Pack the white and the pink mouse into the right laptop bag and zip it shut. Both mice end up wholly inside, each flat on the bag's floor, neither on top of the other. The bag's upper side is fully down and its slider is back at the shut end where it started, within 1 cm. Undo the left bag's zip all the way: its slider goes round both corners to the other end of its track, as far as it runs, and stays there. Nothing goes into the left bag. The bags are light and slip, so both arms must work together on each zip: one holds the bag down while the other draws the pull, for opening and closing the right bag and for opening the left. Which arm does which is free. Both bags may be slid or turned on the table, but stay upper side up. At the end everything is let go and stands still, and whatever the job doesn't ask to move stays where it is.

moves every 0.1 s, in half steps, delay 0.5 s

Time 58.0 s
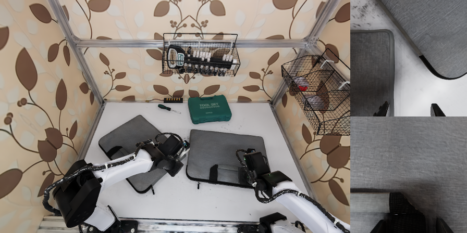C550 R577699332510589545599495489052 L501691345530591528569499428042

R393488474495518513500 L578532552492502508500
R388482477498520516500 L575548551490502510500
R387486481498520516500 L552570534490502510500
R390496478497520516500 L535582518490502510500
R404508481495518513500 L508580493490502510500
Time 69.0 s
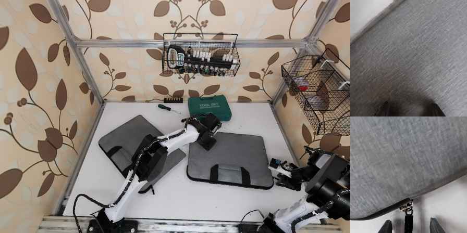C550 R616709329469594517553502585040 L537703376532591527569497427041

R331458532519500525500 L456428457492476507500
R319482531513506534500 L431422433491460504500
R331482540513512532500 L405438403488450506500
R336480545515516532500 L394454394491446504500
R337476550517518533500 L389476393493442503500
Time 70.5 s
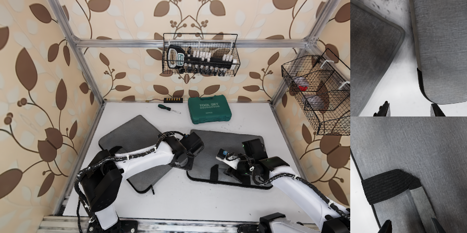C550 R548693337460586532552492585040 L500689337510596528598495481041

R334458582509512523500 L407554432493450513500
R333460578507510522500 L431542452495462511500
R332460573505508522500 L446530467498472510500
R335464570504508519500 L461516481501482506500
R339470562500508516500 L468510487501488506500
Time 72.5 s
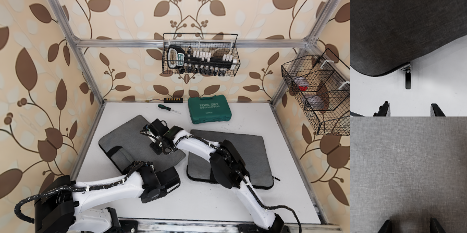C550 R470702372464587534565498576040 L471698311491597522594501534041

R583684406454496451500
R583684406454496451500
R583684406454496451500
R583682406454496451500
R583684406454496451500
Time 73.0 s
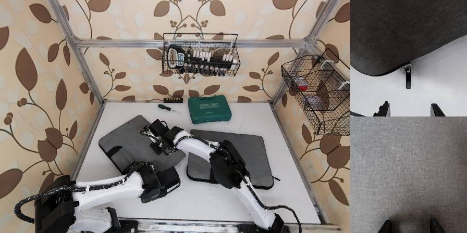C550 R470702372464587534566498575040 L471698311491597522594501534041

R583684406454496451500
R583684406454496451500
R583684406454496451500
R583684406454496451500
R602686402451498444500 L498508508
R619690397448500439500 L495516515
R624696392445500436500 L495534515
R627698389443498434500 L497546514
R633706382441498432500 L504548509
R637712375438496427500 L508544510
R644718370437496424500 L512532511
R651724364433496422500 L510524508
R651724366433496422500 L509516506
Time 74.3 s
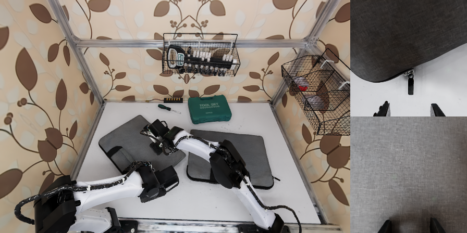C550 R470702372464587534567499575040 L469701312491597521594501535041

R651724366433496422500 L505512505
R651724366433496422500 L503510503
R651722366433496422500 L502510502
R649722363433496422500 L500510502
R649722365433496422500 L500510502
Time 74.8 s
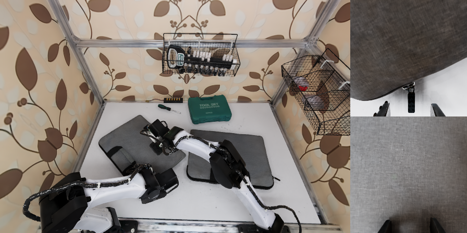C550 R470702372464587534567499574040 L470707313492597522594500535041

R651722366433496422500 L498508500
R651720366435496424500 L500504500
R649720363435496424500
R649724363433496422500
R651724364433496422500
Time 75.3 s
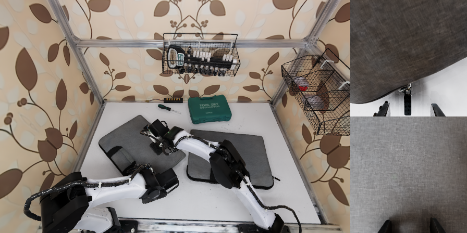C550 R470702372464587534567499574040 L470707313492597522594500534041

R651724366433496422500 L500500498500498500460
R651722366433496422500 L500498498500498500460
R651724364433496422500 L500498500500498500482
R649722365433496424500 L502498500500500500494
R651724364433496422500 L501498496500502500494
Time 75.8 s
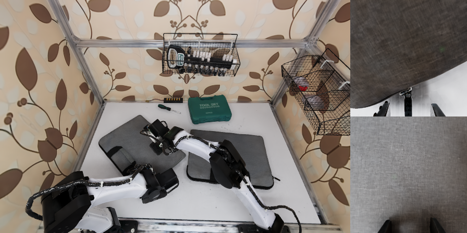C550 R470702372464587534567499574040 L470708313492597522594500534041

R652726362433496422500 L498500491500502500494
R657728359432496419500 L490504481500506500494
R659732357430496419500 L482506469500508500494
R664736354428496416500 L474508459500514500494
R664736352428496416500 L471508457498518502494
R667732351428496416500 L468508460498522502494
R667730349428496416500 L467508464496526501494
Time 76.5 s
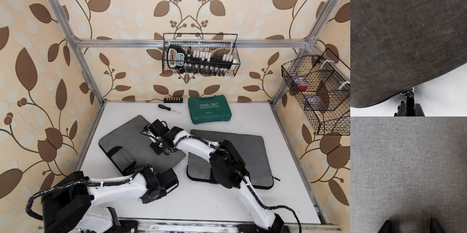C550 R470702372464587534567499574040 L470708313492597522594500535007

R667730349428496416500 L462508467496528501494
R667732349428496416500 L459508470496530501494
R669732349428496416500 L456508476496532501494
R669734349427496414500 L455508480495532503494
R669734347427494414500 L454506488495532503494
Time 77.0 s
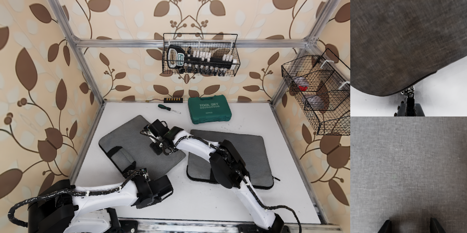C550 R470702372464587534567499574040 L465708308495597524597499525007

R670732345427494414500 L453508492493534503494
R672728346427494414500 L454508496493536503494
R672730346427494414500 L457508499493538505494
R674730344425496414500 L466506505495542503494
R674730344425494414500 L471506510496544501494
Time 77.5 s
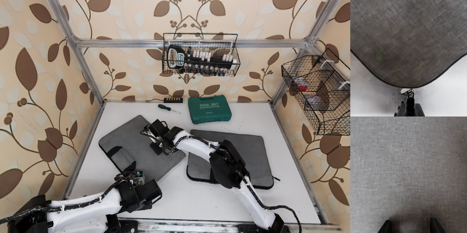C550 R470702372464587534567499574040 L457708305499597526600499506007

R675730342425494414500 L474506515496546501494
R675730340425494412500 L479506520496548501494
R675728342425494414500 L479506522496550501494
R672728344425494414500 L478506526496552499494
R672726346427494414500 L465504537498556500494
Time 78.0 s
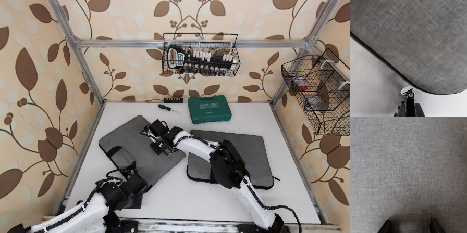C550 R470702372464587534567499574040 L448708308503597525600499491007

R669724347427494414500 L455504545498560500494
R669722347427494416500 L445504553498562500494
R667724349428494416500 L442504559500562500494
R667724347427494416500 L440504558500560500494
R669730347427494414500 L440504558500556500494
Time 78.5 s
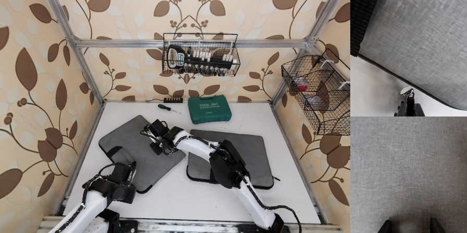C550 R470702372464587534567499574040 L440708315507597524597500474008

R670734345425494414500 L437504560500552500494
R672732344425494414500 L433504561500548500494
R675730342425494412500 L434508559498542502494
R677730341425494412500 L434508557498540502494
R677730341425494412500 L432508559498536502494
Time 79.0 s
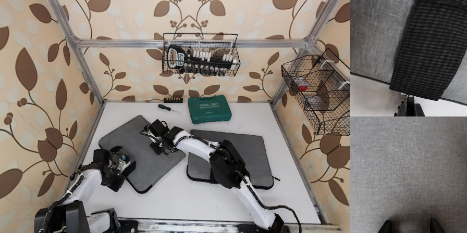C550 R470702372464587534567499574040 L426708329513597520585499448007

R677730341425494412500 L429510562498534502494
R677732341423494411500 L426510564496532501494
R677732341423494411500 L426510565495530503494
R676730343425494412500 L426510564495530505494
R677730341425494412500 L427512562492530507494
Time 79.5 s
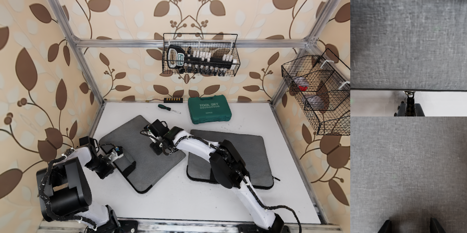C550 R470703372464587534567499574040 L412708342518597515569498428007

R677730341425494412500 L430512558492532510494
R677730341425494412500 L434512557491532512494
R676730343425496412500 L446514541489530512494
R676730343425496412500 L454514531489528512494
R676730345425496412500 L462514522489528512494
